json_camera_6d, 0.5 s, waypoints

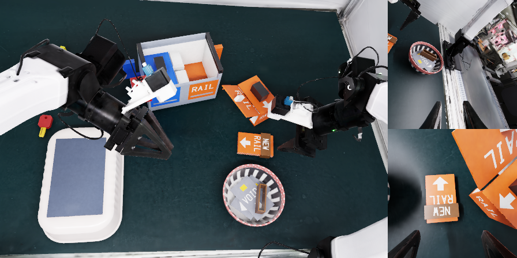R 210 8 737, -56 25 79, 18 -90 41, 75. L -51 35 558, 83 54 15, -6 35 -93, 25. Camera 714, 9 -43 -90
{"right": {"position": [0.210, 0.008, 0.737], "rotation": [-0.806, -0.371, -0.461, 0.180, -0.896, 0.407], "gripper": 0.075}, "left": {"position": [-0.051, 0.035, 0.558], "rotation": [0.558, -0.765, -0.321, -0.055, 0.352, -0.934], "gripper": 0.025}}

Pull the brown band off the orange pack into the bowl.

{"right": {"position": [0.204, 0.025, 0.743], "rotation": [-0.800, -0.331, -0.500, 0.097, -0.894, 0.437], "gripper": 0.076}, "left": {"position": [-0.051, 0.035, 0.557], "rotation": [0.553, -0.772, -0.314, -0.060, 0.339, -0.939], "gripper": 0.026}}
